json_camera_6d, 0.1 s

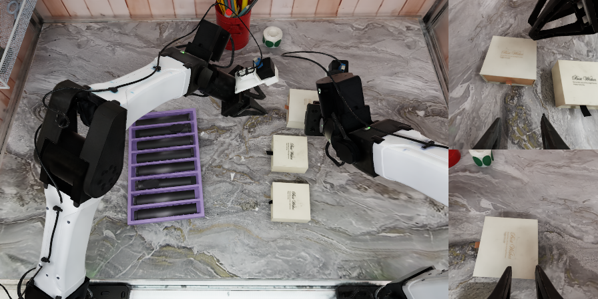R 220 -87 702, 7 -35 93, 100 4 -6, 27. L 84 -106 727, 82 27 51, -2 90 -44, 43. Camera 693, -1 -40 -92
{"right": {"position": [0.220, -0.087, 0.702], "rotation": [0.019, -0.936, -0.352, 0.997, 0.043, -0.062], "gripper": 0.027}, "left": {"position": [0.084, -0.106, 0.727], "rotation": [0.578, -0.348, -0.738, -0.022, 0.898, -0.440], "gripper": 0.043}}

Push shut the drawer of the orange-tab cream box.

{"right": {"position": [0.228, -0.101, 0.667], "rotation": [0.031, -0.905, -0.425, 0.998, 0.049, -0.031], "gripper": 0.027}, "left": {"position": [0.039, -0.106, 0.702], "rotation": [0.577, -0.403, -0.710, 0.106, 0.899, -0.425], "gripper": 0.043}}
